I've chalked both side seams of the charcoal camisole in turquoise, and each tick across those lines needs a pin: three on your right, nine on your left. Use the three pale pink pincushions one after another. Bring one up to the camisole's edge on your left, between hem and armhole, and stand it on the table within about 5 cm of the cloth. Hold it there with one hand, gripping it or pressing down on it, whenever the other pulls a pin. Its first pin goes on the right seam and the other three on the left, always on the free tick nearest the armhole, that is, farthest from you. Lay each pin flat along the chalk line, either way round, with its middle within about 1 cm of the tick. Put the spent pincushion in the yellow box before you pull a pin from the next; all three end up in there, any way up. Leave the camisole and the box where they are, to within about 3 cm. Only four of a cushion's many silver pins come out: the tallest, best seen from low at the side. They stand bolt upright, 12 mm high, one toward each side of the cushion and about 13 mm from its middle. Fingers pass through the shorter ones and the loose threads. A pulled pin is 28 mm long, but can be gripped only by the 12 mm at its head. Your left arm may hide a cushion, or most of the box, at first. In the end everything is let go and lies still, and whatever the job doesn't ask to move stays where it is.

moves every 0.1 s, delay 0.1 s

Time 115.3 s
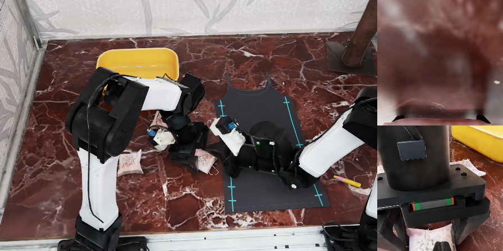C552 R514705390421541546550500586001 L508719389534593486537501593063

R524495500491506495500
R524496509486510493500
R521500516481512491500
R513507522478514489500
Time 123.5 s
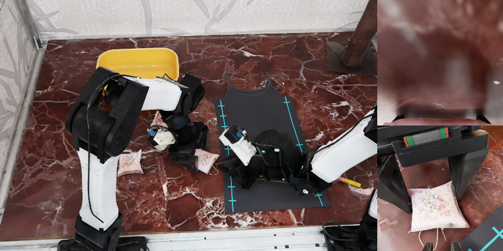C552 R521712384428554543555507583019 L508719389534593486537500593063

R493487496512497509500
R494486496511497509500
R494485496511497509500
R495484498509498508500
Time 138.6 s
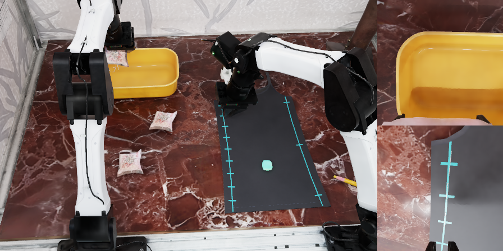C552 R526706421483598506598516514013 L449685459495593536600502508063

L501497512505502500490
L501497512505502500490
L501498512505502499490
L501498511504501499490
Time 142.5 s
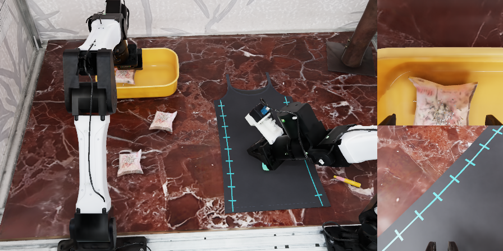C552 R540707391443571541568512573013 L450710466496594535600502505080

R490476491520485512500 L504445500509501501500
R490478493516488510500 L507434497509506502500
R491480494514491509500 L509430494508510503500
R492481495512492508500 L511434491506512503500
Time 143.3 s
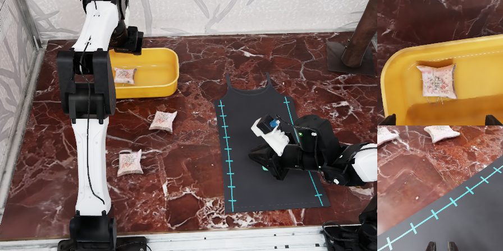C552 R540704386429555543553503585013 L453689463498592539599507489080

R494488499505497504500 L520471469495528507500
R495490499504497503500 L520473469495528507500
R497494499503498502500 L520476469496528506505
R499498499 L520478470496528506505
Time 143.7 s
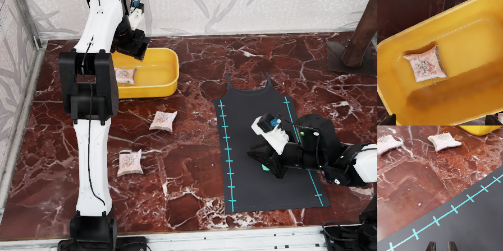C552 R539701386426551544551501586013 L458686456501595531592511463081

L520483468496527506500
L520489466495527506500
L519496465494527506500
L518498467495527506500
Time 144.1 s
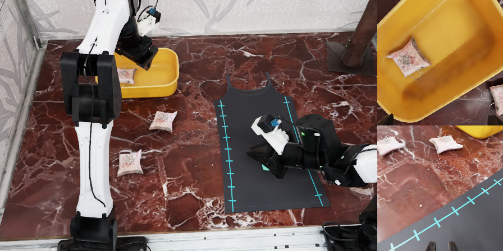C552 R539700386425551543550500586013 L463684449503597524579513440084

L517499469495527506500
L517499470496527506500
L516501472496527506505
L514503473496527506505
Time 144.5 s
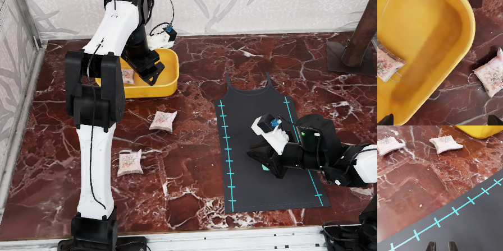C552 R539700386425550543550500586013 L469689440503599516560511421085

L512505475496527506500
L510507477496527507500
L510508478497527507500
L510509479497527507500
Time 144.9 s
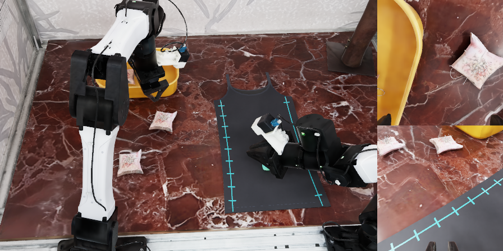C552 R539700386425550543550500586013 L473694434501600508540507408089

L509509481497526506500
L507506484498523505500
L505503487499519504500
L504502488499516504500
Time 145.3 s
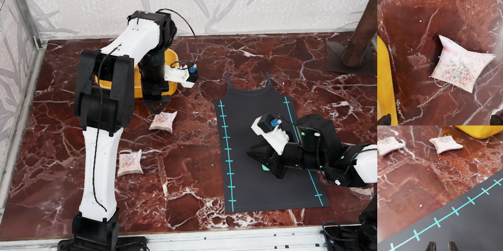C552 R539700386425550543550500586013 L477701429496600502513502401089

L503500489500514504500
L503499490500512503500
L502498490499510503500
L502496492500509502500
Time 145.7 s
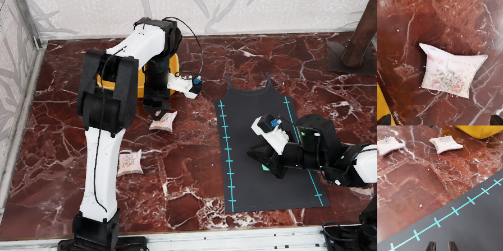C552 R539700386425550543550500586013 L478704427493600500501500400089

L502497491500508502500
L502499489499508503500
L501497490499507502500
L500495492500505502500
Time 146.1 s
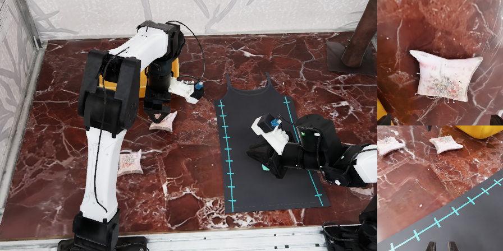C552 R539700386425550543550500586013 L479706426492600500493499400089

L499494494500503501500
L498493494
L499492494
L499493494
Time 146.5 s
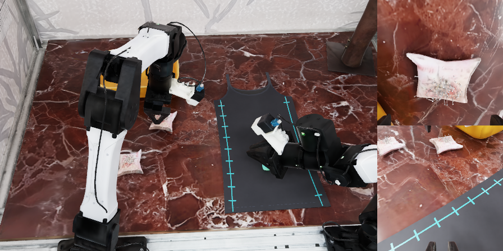C552 R539700386425550543550500586013 L480706425491600500491499400089

L499493494
L499493495
L500495496
L499498497
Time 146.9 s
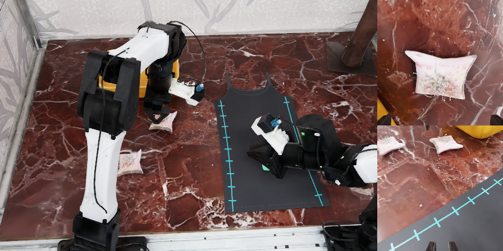C552 R539701386425551543550500586013 L479704425491600501490500401089

L499501498
L499501498
hold
hold
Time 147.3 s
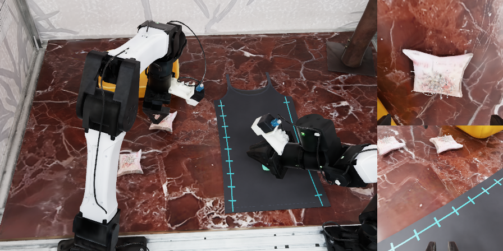C552 R539701386425551543550500586013 L479704424491600500490499401089

hold
hold
L502502501500500503500
L503504500501501505500
L506508500501501511500
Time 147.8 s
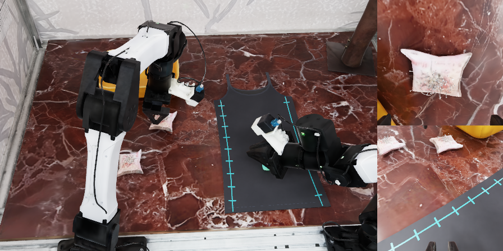C552 R539701386425551543550500586013 L479704424489599500489499401089

L508512501502501515500
L509517501502500520500
L508522503502499523500
L504525504502498520500
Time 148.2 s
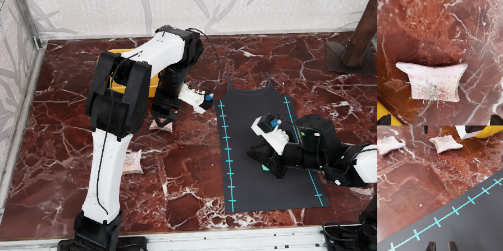C552 R539701386425551543550500586013 L484706422476597503484499401089

L500525504502497516500
L497521504502497512500
L495519506502496508500
L496518505502497505500
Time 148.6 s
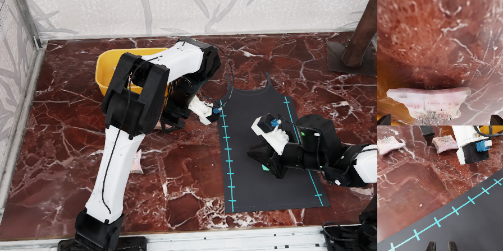C552 R539701386425551543550500586013 L485712422463593504483497402089

L498516505502497503500
L499518504501497502500
L498519503500498502500
L498522502
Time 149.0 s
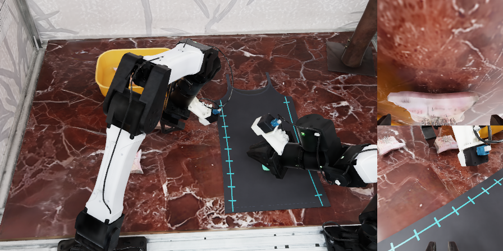C552 R539701386425551543550500586013 L485713423461592506484499401089

L498523501499498502500
L498520501
L498517501
L498514501
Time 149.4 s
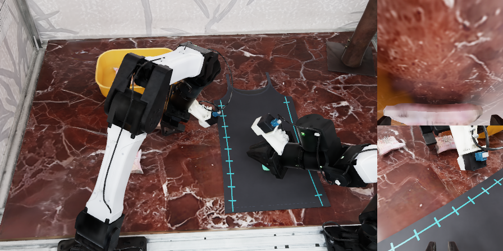C552 R539701386425551543550500586013 L485716423461592506484499401089

L499513501
L498513500
L499511500
L499506501
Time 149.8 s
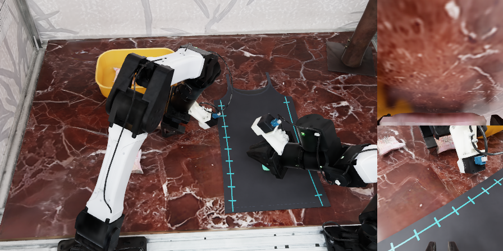C552 R539701386425551543550500586013 L485718423460592505485498401089

L500502501
L500502500
hold
hold
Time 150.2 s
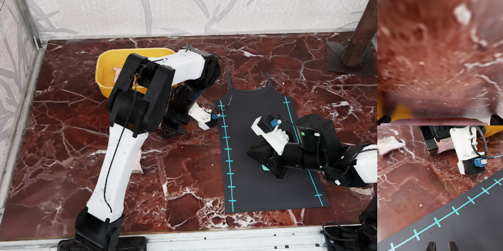C552 R539701386425551543550500586013 L485718423459591505486499401089

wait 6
L501501500500500500460
L501501500500500500460
L500500498499500500472
L500500499499500499479
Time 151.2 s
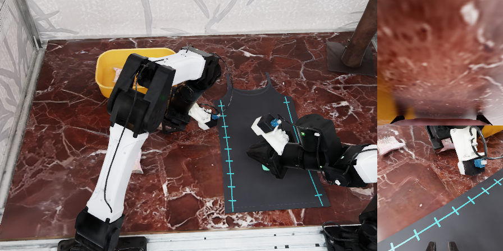C552 R539701386425551543550500586013 L485719423458591506485500401064

L500499499499500499479
L501499499499500499479
L502490497499498498490
L502482496499496496490
L504471494499490494490
L504460493501485492490
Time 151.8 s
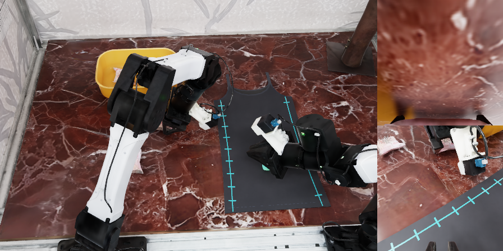C552 R539701386426551543550500586013 L485718422460592503487498401064

L504459494503480492490
L502462492504476493490
L503465492506473493490
L504467493507471494490
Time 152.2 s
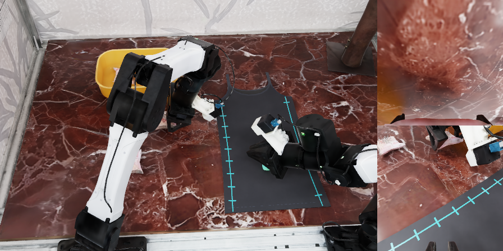C552 R539701386426551543550500586013 L487713421466594496504498400064

L504469493507470494490
L504468495508470494490
L503470496508470494490
L503470496509470494490
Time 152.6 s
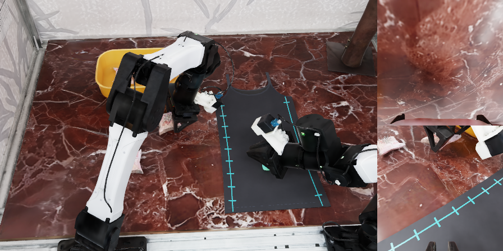C552 R539701386426551543550500586013 L489711418471595490530499405064

L504470497510470494490
L505469497510470494490
L505471497509469494490
L504474496508469494490
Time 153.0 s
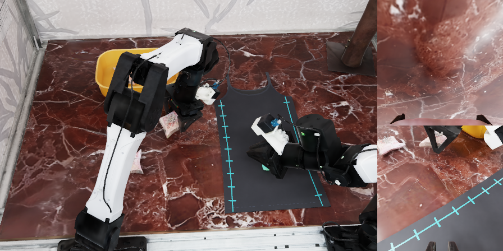C552 R539701386426551543550500586013 L491709416478597488555502416064

L503476495507469495490
L503476495507469495490
L504476496507469495490
L505477496508470496490
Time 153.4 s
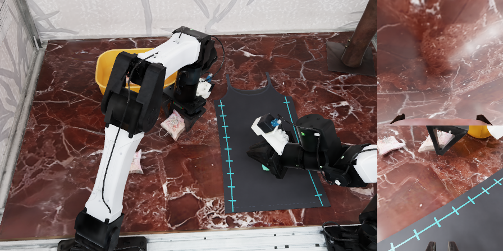C552 R539701386426551543550500586013 L493708414484598485576502435064

L505478497507469496490
L506478498507469496490
L506479499507469496490
L506480498506469496490
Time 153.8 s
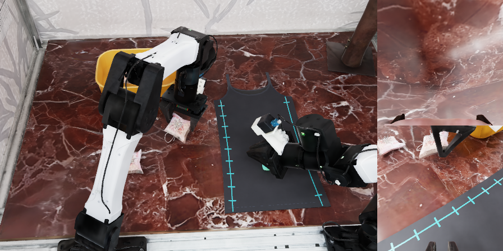C552 R539701386426551543550500586013 L495707411490598483591502459064

L506480498506470496490
L506480498506470496490
L506480499505469496490
L506480499505469496490
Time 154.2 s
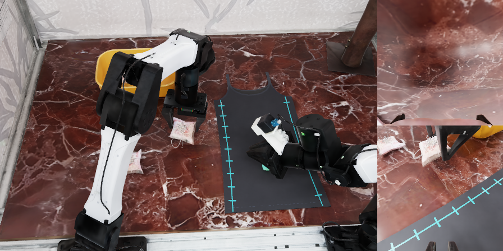C552 R539701386426551543550500586013 L497708409496598481599501486064

L506481499504469496490
L506482498503469496490
L506482499503469496490
L506483499502469496490
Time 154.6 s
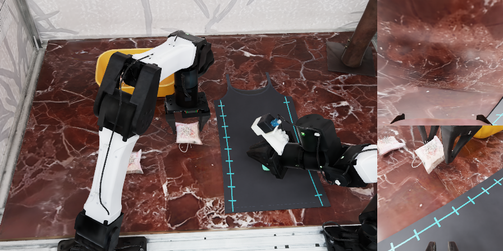C552 R539701386426551543550500586013 L499708407503598479599500514064

L506483499502470496490
L506483499501470496490
L507484499501470496490
L507484500501469496490
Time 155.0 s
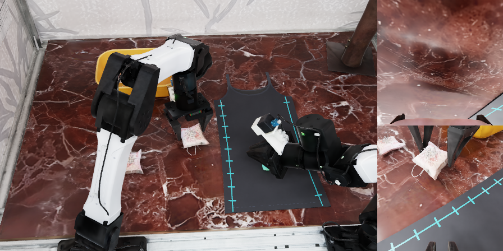C552 R539701386426551543550500586013 L501709404510597477592501540064

L507484500501469496490
L507484500501469496490
R496500502 L507485501501470496490
R492500504500500501500 L507486501501470496490
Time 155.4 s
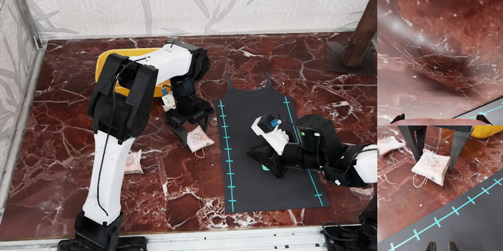C552 R539701386426551543550500586013 L504710402516596476579502561064

R483500510501500503500 L507488502501470496490
R475498517502500504500 L507489502501470495490
R468494523504501507500 L506493504501472495490
R465489525506501509500 L506497505502474494490
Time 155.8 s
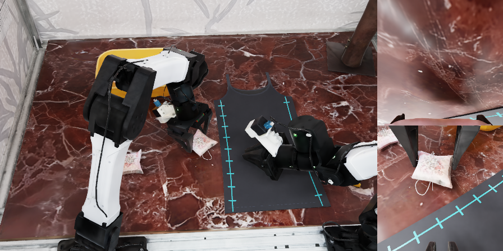C552 R535705387426553541549501587013 L506713399524594477557506582064

R472487520505501509500 L504494508504481495490
R477491517505501508500 L503494509505486495490
R480494515505501508500 L504491512506490495490
R482499513504501507500 L502491510506492496490
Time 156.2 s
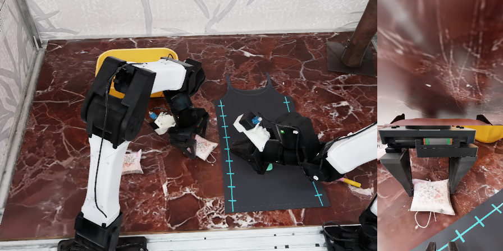C552 R528705392424549543549500587013 L507717399529593479542507590064

R485500511503501506500 L501491509506495496490
R486497511503501507500 L500492507506496497490
R486496510503501506500 L499493507505497498490
R487498509503501506500 L498495506505498499490
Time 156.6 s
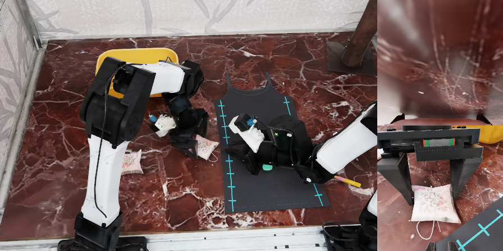C552 R526709393423547544550500587013 L508718400533593482539505592064

R489497508503501505500 L498497505504498500490
R490498508502501505500 L497500504504498500490
R491497507502500504500 L496503503503498501490
R492496506502500504500 L495502503503498501490
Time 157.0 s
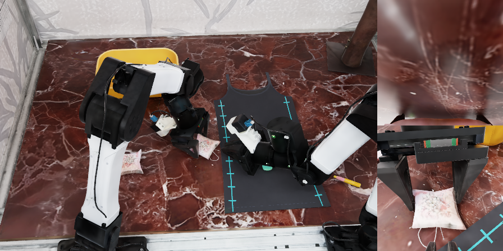C552 R524710395422544545550500587013 L509718400535592483538502592064

R493496505501500503500 L494502502502499502490
R494496505 L494502501502499502490
R495497504 L493502500502499503490
R496498504 L493502501502499503490
